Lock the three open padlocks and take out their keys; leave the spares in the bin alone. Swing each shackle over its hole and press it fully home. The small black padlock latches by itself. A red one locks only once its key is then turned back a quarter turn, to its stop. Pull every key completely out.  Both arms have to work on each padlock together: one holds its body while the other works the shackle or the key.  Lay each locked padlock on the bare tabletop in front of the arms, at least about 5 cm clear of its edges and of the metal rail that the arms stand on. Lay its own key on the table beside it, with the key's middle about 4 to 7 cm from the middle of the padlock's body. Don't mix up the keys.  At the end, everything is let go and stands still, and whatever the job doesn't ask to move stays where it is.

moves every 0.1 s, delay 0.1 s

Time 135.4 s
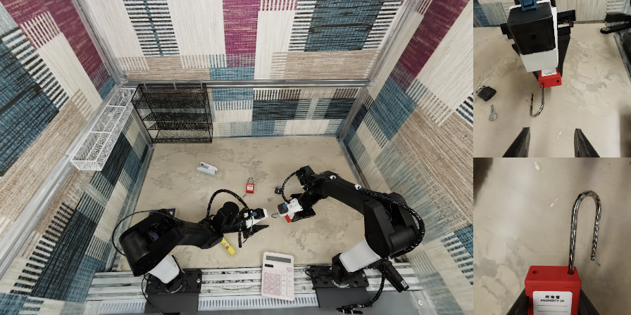C551 R557705334461591485471504596039 L529693326591535522519512402040

R500480494498499518490 L520486514505497495500
R495484493499498513490 L512485511504497496500
R493488493499498509490 L508485509503498496500
R494490494498499507490 L507487508503498497500
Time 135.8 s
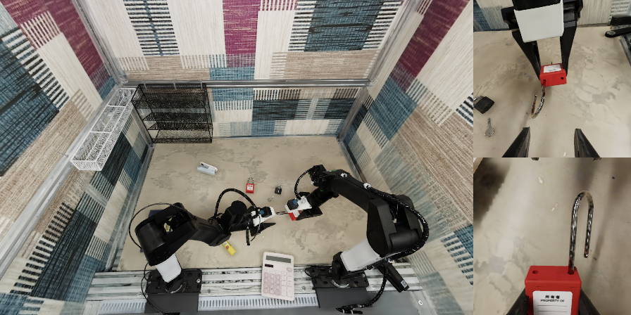C551 R559701333449584483471501596039 L534694328591533523520513403040

R496491495498500506490 L507487507503498497500
R496491495498500505490 L507487507503498497500
R497492496499501504490 L506489506502499498500
R498494498 L503494504
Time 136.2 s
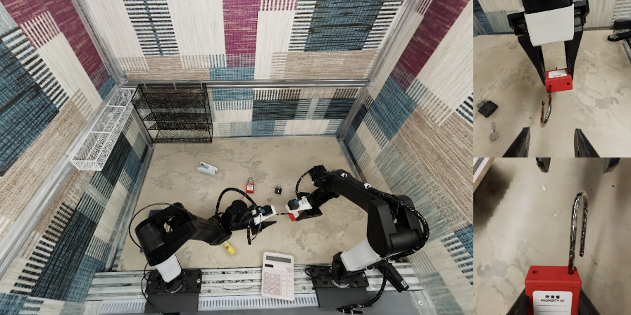C551 R558700332446582482470501595039 L536691329592531525521514403040

R499497499 L501498501
hold
L499502500
hold
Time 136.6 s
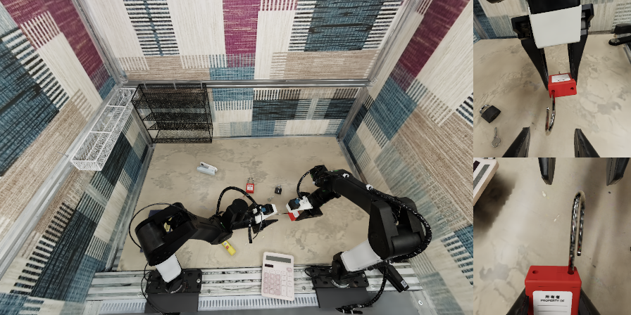C551 R557698332444581483471500596039 L537690330592530525522515403040

hold
hold
hold
hold
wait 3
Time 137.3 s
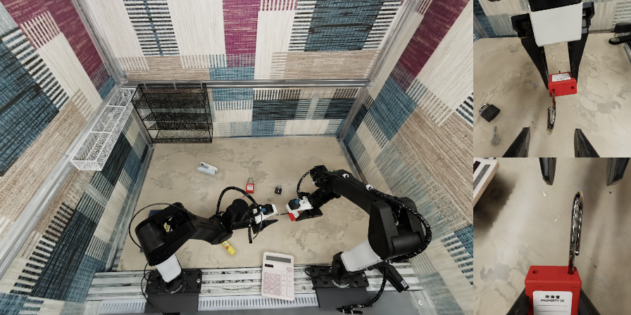C551 R557699332444581482471501596039 L536690330592531525521514403040

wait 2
L505498501501500497500
L509498502501500494500
L513501504501500494500
L516502504501500495500
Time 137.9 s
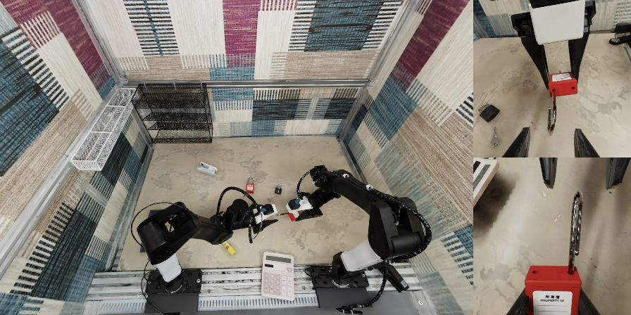C551 R557699332444581482471501596039 L537691330592530525522514403040

L513497503502500496460
L509493502502500496460
L505493501502500496482
L504494501502500497500
